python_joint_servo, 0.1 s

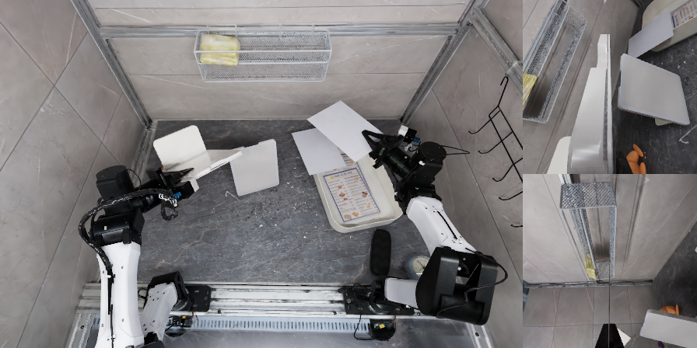R joints -10 77 46 29 -45 90, 413 -257 313, 82 57 -2, -3 0 -100, 0. L joints 14 48 54 -35 53 76, 262 233 335, 71 -64 -29, -58 -31 -75, 14. Camera -104 28 932, 52 3 -85, 2 -100 -2
right.servo_j([-0.169, 1.344, 0.809, 0.504, -0.778, 1.572])
right.gripper.move(0.000)
left.servo_j([0.253, 0.841, 0.942, -0.614, 0.919, 1.331])
left.gripper.move(0.014)

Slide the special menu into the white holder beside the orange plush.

right.servo_j([-0.154, 1.356, 0.829, 0.511, -0.753, 1.572])
left.servo_j([0.314, 0.862, 0.953, -0.920, 1.106, 1.350])
left.gripper.move(0.000)
